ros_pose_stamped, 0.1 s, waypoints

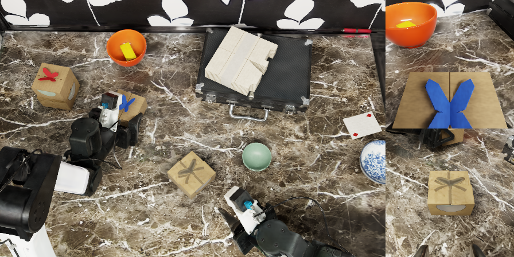R 178 -67 110, 65 59 -48, 68 -73 0, 36. L 440 194 41, 86 -33 -38, -36 -93 1, 78. Camera -1 -3 939, 40 2 -92, 1 -100 -2
right_pose: {position: {x: 0.1781, y: -0.0669, z: 0.1097}, orientation: {x: -0.801, y: -0.314, z: -0.476, w: 0.185}}
right_gripper: {position: 0.0360}
left_pose: {position: {x: 0.4402, y: 0.1939, z: 0.0407}, orientation: {x: 0.818, y: -0.148, z: 0.546, w: 0.105}}
left_gripper: {position: 0.0777}

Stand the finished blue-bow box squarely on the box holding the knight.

right_pose: {position: {x: 0.1784, y: -0.0671, z: 0.1097}, orientation: {x: -0.801, y: -0.314, z: -0.474, w: 0.184}}
right_gripper: {position: 0.0359}
left_pose: {position: {x: 0.4305, y: 0.1839, z: 0.1062}, orientation: {x: 0.815, y: -0.149, z: 0.551, w: 0.104}}
left_gripper: {position: 0.0746}
